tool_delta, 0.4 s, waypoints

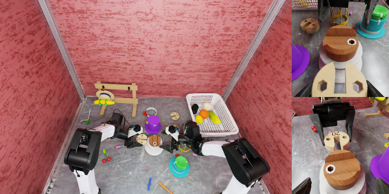R 109 780 411, -93 32 18, 20 2 98, 84. L -18 803 421, 88 48 -2, -1 -1 -100, 65. Camera 888, 1 72 69, 100 -2 0

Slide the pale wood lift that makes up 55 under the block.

R494501530497500499501 L500500500500500500488
